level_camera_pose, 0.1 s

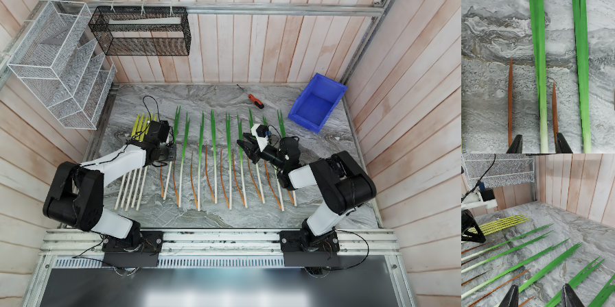R 49 745 473, -81 8 58, 59 5 81, 33. L -245 840 472, 2 87 50, 100 0 -4, 28. Camera 895, 0 88 48, 100 -1 0
R512686368419508558559505581033 L439710368502587550600500496028

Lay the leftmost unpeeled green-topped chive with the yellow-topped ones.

R496682365404503529529502596032 L439711367502588548600500496027
